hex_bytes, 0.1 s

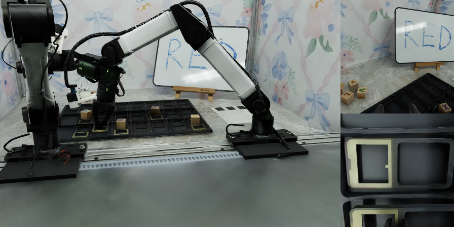R -231 342 889, -26 96 -4, -15 0 99, 11. L -313 148 1022, 56 3 83, 83 -12 -55, 27. Camera 373, 0 32 95, 100 0 0

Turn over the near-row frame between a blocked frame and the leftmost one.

7FF80F7278058ED85FFFF80E84581D7B3812806B64
